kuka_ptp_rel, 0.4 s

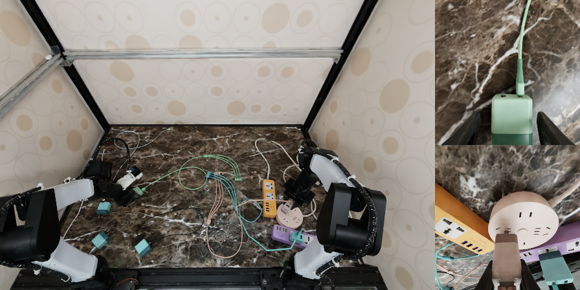R joints -13 97 68 -74 -7 31, 239 -338 87, -19 17 -97, -70 -72 1, 26. L joints 10 94 44 -21 23 49, 321 297 24, 36 -33 -87, -67 -74 0, 62. Camera -60 -58 798, 64 -1 -77, -1 -100 0

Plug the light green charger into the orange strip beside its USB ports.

R: PTP_REL {A1 -0.25, A2 0.24, A3 0.00, A4 0.09, A5 -0.29, A6 -0.25}
R: GRIP(0.0)
L: PTP_REL {A1 -0.08, A2 -0.14, A3 -0.11, A4 0.09, A5 0.00, A6 -0.42}
L: GRIP(57.9)
